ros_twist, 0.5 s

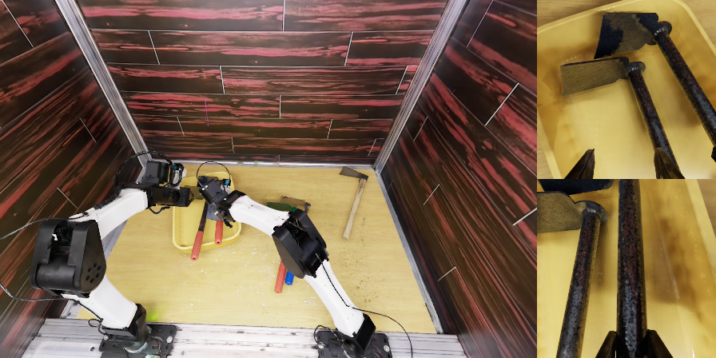R 398 130 83, 50 29 -82, 8 -95 -29, 22. L 426 255 134, 58 -21 -79, -16 -98 14, 42. Camera -116 -69 826, 68 2 -73, 3 -100 0

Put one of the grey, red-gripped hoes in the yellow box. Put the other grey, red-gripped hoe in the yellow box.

right_twist: {linear: {x: -0.020, y: -0.019, z: -0.042}, angular: {x: -0.10, y: 0.12, z: 0.00}}
right_gripper: {position: 0.043}
left_twist: {linear: {x: -0.001, y: 0.001, z: -0.002}, angular: {x: 0.01, y: 0.00, z: 0.00}}
left_gripper: {position: 0.043}
